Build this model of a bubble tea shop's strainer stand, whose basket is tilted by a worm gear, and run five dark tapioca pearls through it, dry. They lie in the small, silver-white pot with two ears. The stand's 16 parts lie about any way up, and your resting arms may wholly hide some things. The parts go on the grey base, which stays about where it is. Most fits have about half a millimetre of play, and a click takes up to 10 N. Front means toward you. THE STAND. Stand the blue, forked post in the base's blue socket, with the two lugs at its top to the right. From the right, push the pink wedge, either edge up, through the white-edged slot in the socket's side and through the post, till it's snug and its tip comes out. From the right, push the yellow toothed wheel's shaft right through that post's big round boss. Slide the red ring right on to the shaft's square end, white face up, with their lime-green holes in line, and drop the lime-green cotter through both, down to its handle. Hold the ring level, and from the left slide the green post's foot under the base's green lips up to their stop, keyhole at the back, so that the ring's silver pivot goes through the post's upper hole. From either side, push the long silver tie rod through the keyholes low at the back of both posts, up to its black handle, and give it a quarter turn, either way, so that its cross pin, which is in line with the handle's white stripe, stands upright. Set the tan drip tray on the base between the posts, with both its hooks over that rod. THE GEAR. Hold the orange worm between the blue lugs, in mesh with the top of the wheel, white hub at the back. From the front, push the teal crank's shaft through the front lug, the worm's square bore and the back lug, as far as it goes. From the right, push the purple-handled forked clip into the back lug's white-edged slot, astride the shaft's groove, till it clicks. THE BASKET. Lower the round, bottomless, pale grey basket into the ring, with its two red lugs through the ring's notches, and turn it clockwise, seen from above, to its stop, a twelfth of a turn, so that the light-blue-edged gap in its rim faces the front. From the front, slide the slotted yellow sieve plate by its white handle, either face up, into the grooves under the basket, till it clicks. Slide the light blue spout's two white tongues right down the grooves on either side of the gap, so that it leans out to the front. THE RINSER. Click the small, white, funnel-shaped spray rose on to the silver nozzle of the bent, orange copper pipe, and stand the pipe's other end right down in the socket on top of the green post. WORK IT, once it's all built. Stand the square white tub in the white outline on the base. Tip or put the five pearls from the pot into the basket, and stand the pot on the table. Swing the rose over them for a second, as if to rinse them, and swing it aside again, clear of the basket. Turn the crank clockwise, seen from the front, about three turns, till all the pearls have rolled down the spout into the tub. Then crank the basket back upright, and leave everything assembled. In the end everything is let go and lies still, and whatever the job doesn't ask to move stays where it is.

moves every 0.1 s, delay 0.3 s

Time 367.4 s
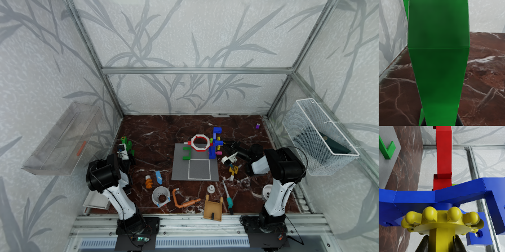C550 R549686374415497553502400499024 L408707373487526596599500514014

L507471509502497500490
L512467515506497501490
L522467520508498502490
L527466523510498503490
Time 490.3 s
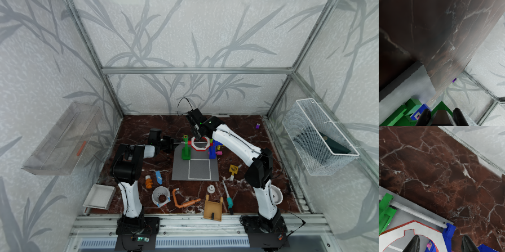C550 R520672386503578563585464539043 L484709390569552551500430571022

R499498501
R500498501
hold
hold
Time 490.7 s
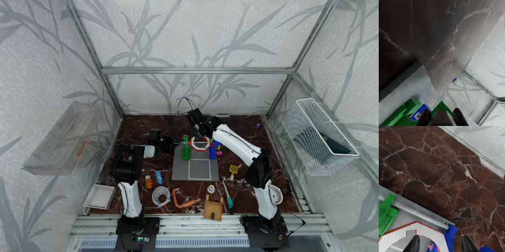C550 R520672386502578563585466540043 L484709390569552551500430571022

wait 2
L501499500502502500490
L501498501505504499490
L500499500503503499490
L501500500502502499490
hold
L502500499
hold
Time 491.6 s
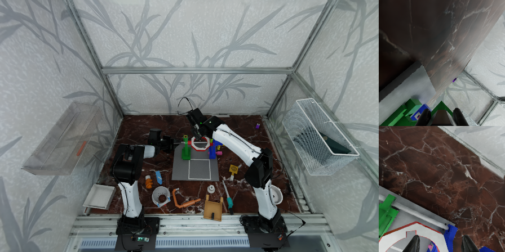C550 R520671386502578563585466540043 L484709390569551551501429571022

hold
hold
hold
hold
hold
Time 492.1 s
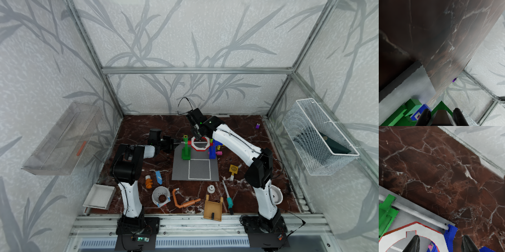C550 R520671386502578563585466540043 L484709390569551551500429570022

hold
hold
hold
hold
L498500505503499501490
L494500510504497502490
L492500513505495503490
L491500514505495503490
L492500513504496503490
L493500512504496502490
L494500510504497502490
L495500508503498501490
L496500507503499501490
L498501505502500500490
L499501504
L500501503501501499490
L500501502
L501501501501502498490
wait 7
L502501501
L502501501
